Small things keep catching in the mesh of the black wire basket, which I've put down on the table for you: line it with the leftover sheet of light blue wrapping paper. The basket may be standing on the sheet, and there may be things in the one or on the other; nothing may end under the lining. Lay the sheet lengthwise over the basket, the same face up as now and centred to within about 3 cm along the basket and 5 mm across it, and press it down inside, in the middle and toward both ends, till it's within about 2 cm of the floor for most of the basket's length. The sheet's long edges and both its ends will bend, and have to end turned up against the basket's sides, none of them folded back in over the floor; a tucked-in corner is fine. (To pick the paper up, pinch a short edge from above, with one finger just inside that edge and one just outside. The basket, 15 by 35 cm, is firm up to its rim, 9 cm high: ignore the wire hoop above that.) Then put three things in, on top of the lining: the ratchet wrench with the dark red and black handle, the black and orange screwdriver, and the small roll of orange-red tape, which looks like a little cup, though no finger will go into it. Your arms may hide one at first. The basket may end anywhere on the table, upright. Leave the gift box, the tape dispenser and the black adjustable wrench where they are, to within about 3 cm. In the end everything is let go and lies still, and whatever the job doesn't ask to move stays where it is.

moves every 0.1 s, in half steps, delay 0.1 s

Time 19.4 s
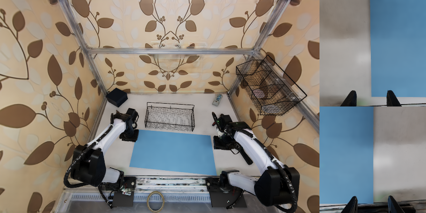C551 R589694328501600503600500491036 L456694340500600503600500491035

hold
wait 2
R500526502 L500526500
R500550502 L498552498
R498578500 L498574502
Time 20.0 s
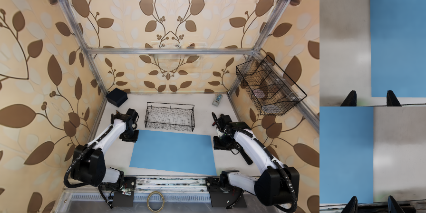C551 R589697327501600502600500491036 L456698338500600501600500491035

R499584508 L501580512
R498558518508500501500 L504556522508500497500
R498548524512500501500 L504554526508500497500
R496544526512500501500 L504548526510500497500
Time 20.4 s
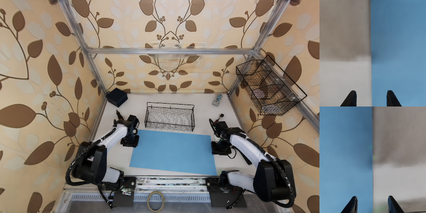C551 R589708326501600499600499491036 L455708337500600501600500491035

R498550518508500501500 L502554520506500497500
R497538514506500501500 L502542518
R497530516510500501500 L502534520
R499526516510500501500 L502528520
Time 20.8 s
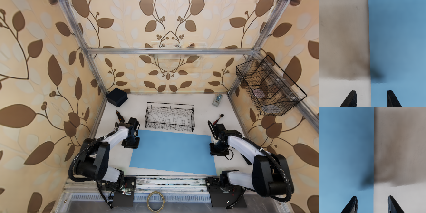C551 R589715326500600500600500491036 L455714337500600501600500490035

R499526512506500499500 L501530516
R499520510 L499526512
R499518510 L499524510
R501518508 L499522510
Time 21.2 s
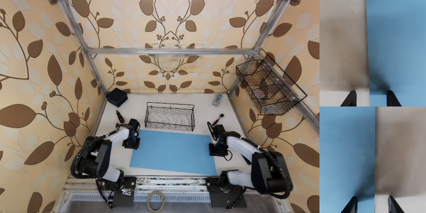C551 R589718327500600501600500491036 L456718338500600502600500490035

R501522506 L499524510
R500526504 L499526508
R500524502 L499526508
R500524502 L499524508
R500524502 L501524508
R500522502 L501524508
R500524502 L501524508
R500524502504500500464 L501524508500498500465
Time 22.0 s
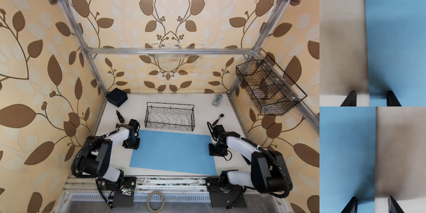C551 R589718327500600501600500491036 L456718338501600503600500490035

R500524502504500500464 L501524508500498500465
R510522499501500494484 L489526509501498506486
R504522500502500498493 L499524506500500502493
R502522500502500498493 L499524506500500502493
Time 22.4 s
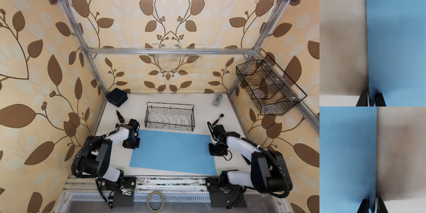C551 R588718327499600502600501491008 L456718338501600503600499491008

R502522500502500498493 L501524506500500502493
R502522500 L499524506
R502522500 L499524506
R502522500 L499524506
R502522500 L499524506
R502522500 L499524506
R502522500 L499524506
R502522500 L499524506
R502522500 L499524506
R502522500 L499524506
R502522500 L499524506
R502522500 L499524506
R502522500 L499524506
R502522500 L499524506
R496484500 L494488503
R490448501500500500493 L490450501500500500493
R474412506 L476416504
R461384516 L463386515
R461378510 L461376514
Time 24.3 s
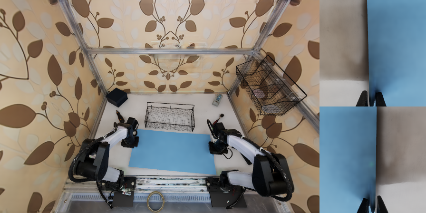C551 R585708330499600504600502492008 L453708340502600505600499492008

R469380495 L462380501
R481382492 L472384497494504503493
R488380495 L478382500
R500404520 L486404523
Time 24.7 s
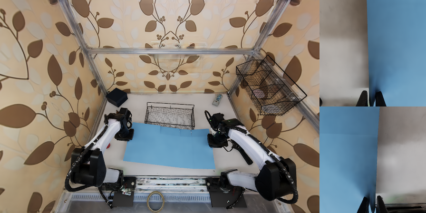C551 R579689331497600502600503492008 L449690341503600503600497491008

R508430545499502494493 L488428547
R514466571499500492493 L491464575
R516482591505500493493 L492486595
R516488611514500495493 L496492615510502505493
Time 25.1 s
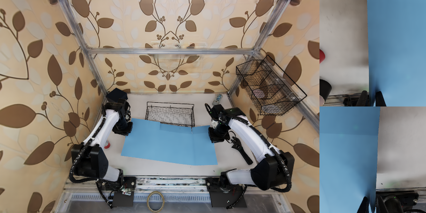C551 R580682335498600492600501491008 L449682346503600496600497492008

R513486623522500496493 L499490627516502503493
R514486629524500498493 L500490633520502502493
R514488631526500498493 L500490635520502502493
R514488633524498496493 L500492633518500502493
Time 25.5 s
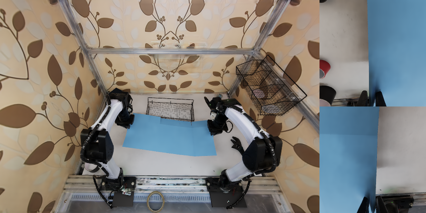C551 R581682348498600492600502491008 L450681360502600495600498491008

R514490631524498496493 L502494632518500500493
R514488631524498496493 L502496630518500500493
R515490627522498496493 L501496626516500501493
R515488625520498496493 L501498626520500500493
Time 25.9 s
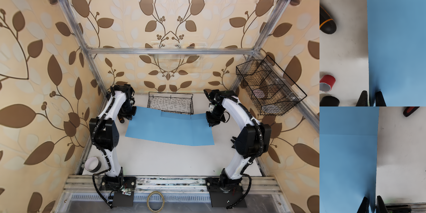C551 R582682363498600493600502491008 L451681375502600497600498491008

R515490625520498496493 L501500624524500500493
R516506609518500496493 L500516610522500500493
R516522591516500495493 L499528600520502500493
R514522565516500495493 L499524578516504501493
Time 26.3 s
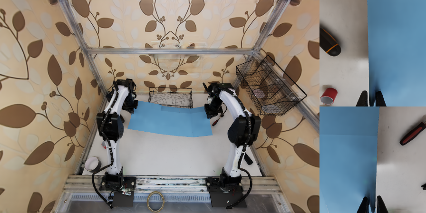C551 R583683377497600495600502492008 L452683387502600500600498492008

R513528551516500495493 L498532562514504501493
R510528545518502496493 L497532554512502501493
R510534543518500496493 L497536551512502501493
R510526543520500496493 L498538550512502501493
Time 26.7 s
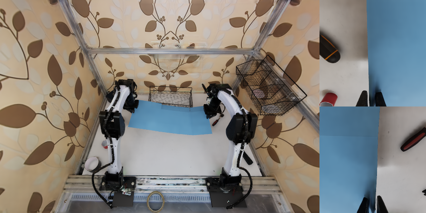C551 R583688378498600493600502491008 L452686389502600498600498492008

R508522545520500496493 L498540550512502501493
R508518543520500496493 L498540548512502501493
R508518541520500496493 L498542546512502499493
R508518541520500496493 L500544542512502499493
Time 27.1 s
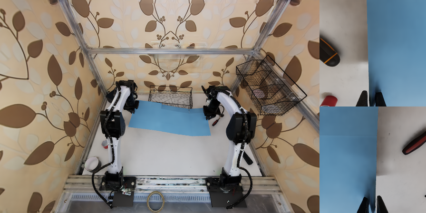C551 R583692378497600493600502491008 L452689390501600498600499491008

R508516541520500496493 L500542542512502499493
R508514541520500496493 L500538542514502499493
R506510544522500496493 L500528544514500499493
R506506542520500496493 L500522542514500499493
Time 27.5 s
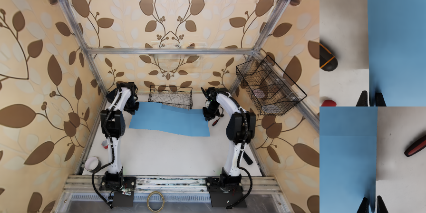C551 R583695378497600493600502491008 L452693390501600497600499491008

R506500542520500496493 L500514540514500499493
R508498539520500496493 L501514538514500499493
R507498537520500496493 L501514538512500499493
R507498537518500496493 L501514536512500499493
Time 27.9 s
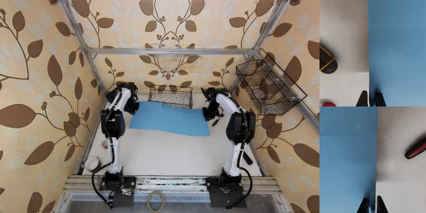C551 R583696379498600494600502491008 L452694391501600498600499491008

R507496535518500496493 L501512534512500499493
R507494534516500497493 L501510532510500499493
R504494526514498497493 L500506524508500499493
R504494518510498497493 L499502512
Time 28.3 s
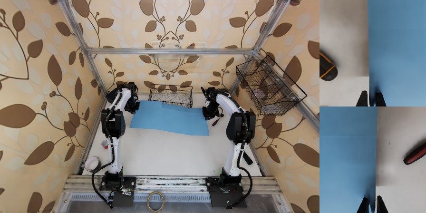C551 R584696382498600499600502490008 L452696394501600502600499490008

R503494512506498497493 L498496504
R501494506 L496494498
R500494502 L496494496
R500494502 L498494496
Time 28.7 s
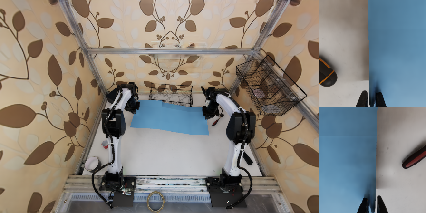C551 R584696383499600501600501491008 L452696396502600504600499490008

R500494502 L498494496
R498494500 L498494496
R498494500 L498496496
R500494500 L498496496
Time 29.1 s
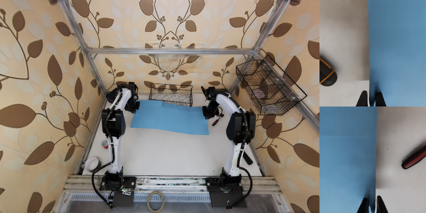C551 R584696383499600501600501491008 L452695396502600504600498490008

R500494500 L498498496
R500494500 L498500496
R498496498 L498500496
R498496498 L498500496
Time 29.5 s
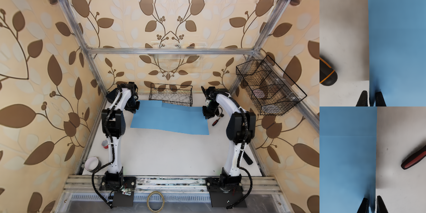C551 R585696384500600502600501491008 L452695396502600504600498491008

L500500496
L500500496
L500500496
L500500496
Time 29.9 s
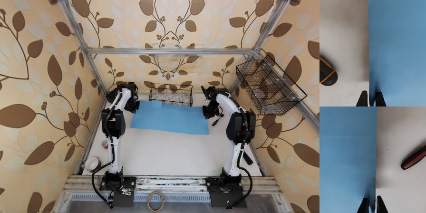C551 R585695384500600502600500491008 L452695396502600504600498491008

L500500496
L500500496
L500500496
L500500496
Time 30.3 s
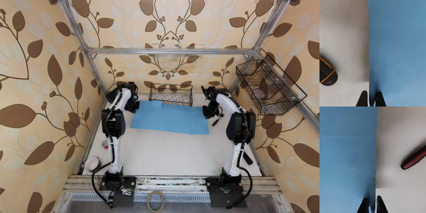C551 R585695384500600502600500491008 L452695396502600504600498491008

L500500496
L500500496
L500500496
hold
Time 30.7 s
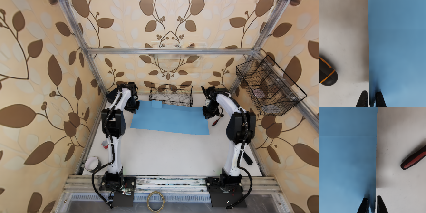C551 R585695384500600502600500491008 L452695396502600504600498491008

hold
hold
hold
hold
R500506474 L499504470
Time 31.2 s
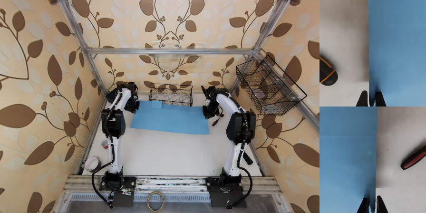C551 R585695384500600502600501491008 L452695396502600504600498491008

R500512452498498500493 L499510442500498500493
R500518430 L499508418
R500520428500498500493 L500496416504496500493
R500520454 L501490446
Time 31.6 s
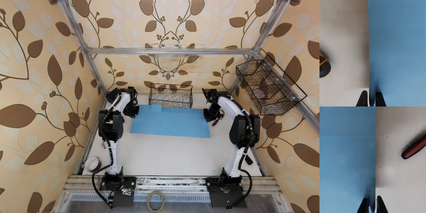C551 R585695374499600502600501493008 L451699384502600502600498493008

R498524452500498500493 L501498446
R499530446 L501506440502498502493
R499532446494500499493 L501510442
R497526442 L500504438
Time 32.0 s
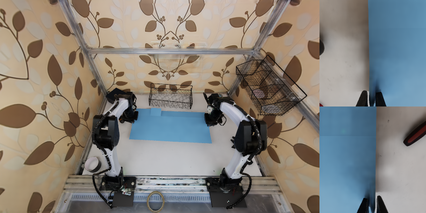C551 R585697366499600503600501494008 L451700373502600503600498494008

R497528442496498498493 L498504434502498502493
R497528444494500499493 L499506440
R499528440494500499493 L498504436
R498530438 L500508434500498502493
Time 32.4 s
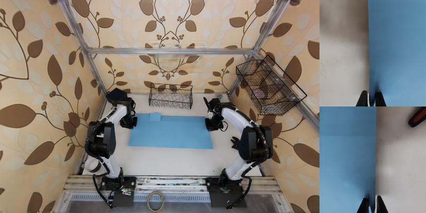C551 R584697360498600505600502496008 L451700365502600504600498496008

R499532440492500499493 L500510438
R498530436492500499493 L500508434
R498530434492500499493 L498508432498498502493
R498530438490500497493 L498510438
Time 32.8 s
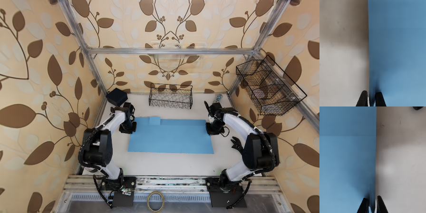C551 R584699351498600506600502498008 L451702354502600505600498497008

R500532434490500497493 L498512432
R500536430492500497493 L500516428498498502493
R500538434490500497493 L500518434
R501544440490500497493 L501524442
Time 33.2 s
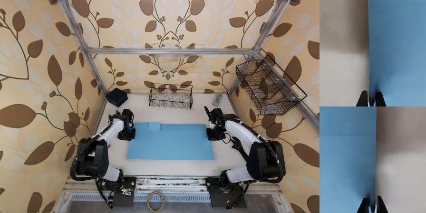C551 R584701342498600506600502500008 L450704343502600505600498499008

R501552448490502497493 L500532452496500500493
R502552450488502497493 L500532458
R502554456490502497493 L501534466
R503552466492502497493 L502534480
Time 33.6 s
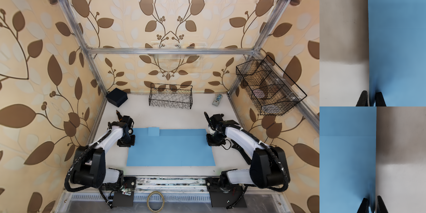C551 R583706338498600506600502500008 L450708337502600504600498500008

R503556466490502497493 L502538478
R501544472490502497493 L503528484
R502540476492502497493 L503522488
R504540476490504497493 L503520490
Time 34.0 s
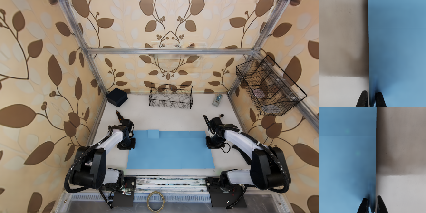C551 R583710336498600506600502501008 L450713335502600505600498500008

R503542472490504497493 L503522488
R503542472488504497493 L503522488
R503542472488504497493 L503524488
R503542472488504497493 L503524488
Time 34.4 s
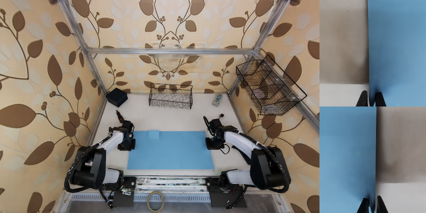C551 R583713336497600507600503501008 L450715334502600506600498500008

R503540470486504495493 L503522488
R503536472486504495493 L503518488494502501493
R503532472486504495493 L503514488494502501493
R503530470486504495493 L503512488494502501493
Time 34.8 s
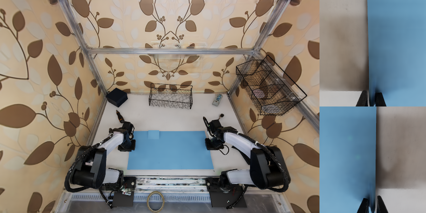C551 R583714336498600508600502501008 L450717334502600507600498501008

R505530467484504495493 L503510488492502501493
R505530467484504497493 L503510488492502501493
R503524470486504497493 L503508490492502501493
R502514476488504499493 L503504492
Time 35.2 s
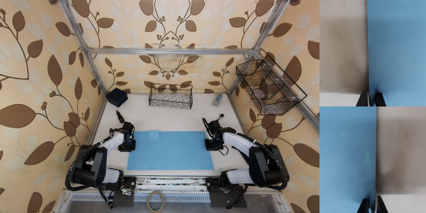C551 R583717335498600507600502501008 L450718334501600505600499501008

R502508478490504499493 L501504492
R502506480490504499493 L501504492
R502504480490504499493 L501502494
R502504482492502499493 L503502494
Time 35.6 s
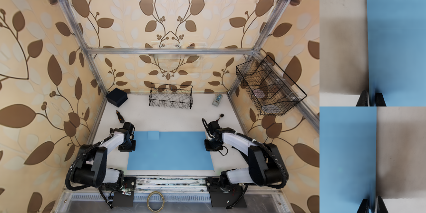C551 R583718335499600506600501500008 L450718334501600505600499500008

R503502484492502501493 L501502494
R503502484492502501493 L501504494
R503502486494502501493 L501504494
R503502486494500501493 L501502494
R501502488 L501502494
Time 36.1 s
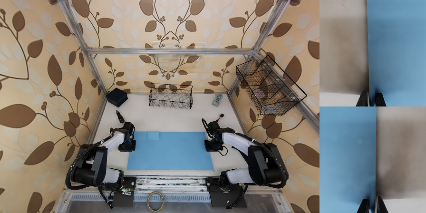C551 R583718334499600505600501500008 L450718334500600505600500500008

R501502490 L501502494
R501502492 L501502494
R501502492 L501502494
R501502492 L501502494
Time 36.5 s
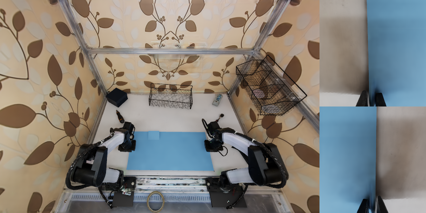C551 R583718333498600504600502499008 L450718334500600504600500499008

R501502494 L501502494
R501500494 L501502494
R501500494 L501502494
R501500494 L501502494
R501500494 L501502494
R502500496 L501502494
R502500496 L501502494
L501502494
L501502494
L501502494
L501502494
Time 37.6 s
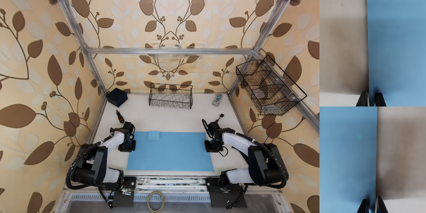C551 R583718333498600503600502499008 L450718334500600504600500499008

L502502496
L502502496
L500502496
L500502496
R500500504502498498515 L500502496500498500515
R500500504502498498515 L500502496500498500515
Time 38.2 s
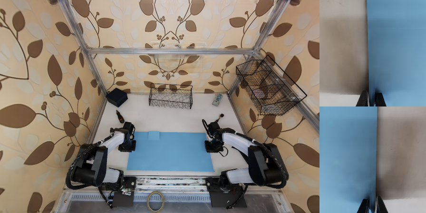C551 R584718331499600501600501500010 L450718333501600503600499499010

R499472512504500500518 L498470502502498500518
R492446521508504503507 L508442503502500496507
R486426543514504505507 L512424527508502495507
R479412582529506507500 L514408569524502498500
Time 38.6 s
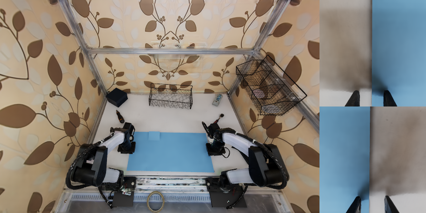C551 R585715326502600492600498502029 L450715329500600495600500499029

R474424611537506507500 L517420601534500499500
R473440619539508507500 L518434609534500499500
R471452625539508505500 L518448613534500501500
R472456631541510504500 L519450619536500501500
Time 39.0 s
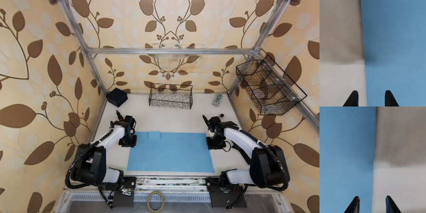C551 R584707335502600499600498502031 L453707339502600502600498498031

R470454639545510504500 L519448627540500500500
R471450645549510506500 L520442635544500500500
R469448649551510505500 L520440639544500500500
R467446652553512507500 L520440639546500500500
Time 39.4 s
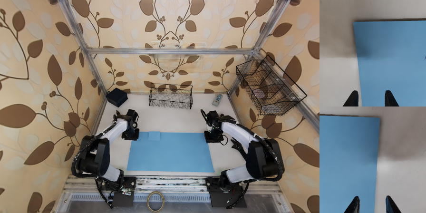C551 R582704346503600505600497501031 L457704351503600508600497496031

R468444654553512507505 L518438639546500500505
R466442654553512507505 L517436639546500502505
R466440656553512507500 L519432641546500502500
R466438654553510507500 L519430641548500502500
